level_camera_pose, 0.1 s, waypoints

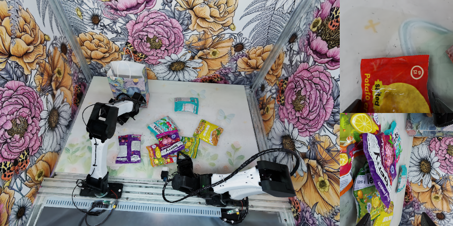R 73 863 322, -27 35 90, -12 -93 34, 54. L -283 961 622, -61 75 28, 43 1 90, 78. Camera 980, 2 83 56, 100 -3 0
R518716331473535590488407534054 L429740405439575528543501590078

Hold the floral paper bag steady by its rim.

R518716330473536589487407534053 L432736404440575528544501590076
